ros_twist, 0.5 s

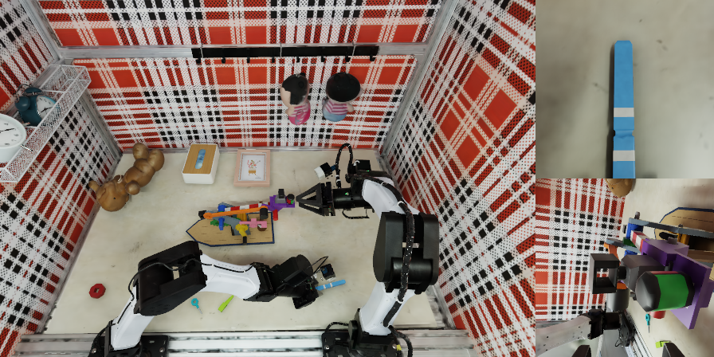R 338 -165 207, 10 96 -27, 18 -28 -94, 40. L 156 -209 13, 16 -69 -71, -97 -23 0, 30. Camera -133 -64 879, 64 0 -77, -1 -100 -1

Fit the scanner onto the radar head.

right_twist: {linear: {x: -0.001, y: 0.000, z: 0.002}, angular: {x: 0.00, y: -0.01, z: 0.00}}
right_gripper: {position: 0.040}
left_twist: {linear: {x: -0.001, y: -0.003, z: 0.001}, angular: {x: -0.01, y: 0.00, z: 0.00}}
left_gripper: {position: 0.000}
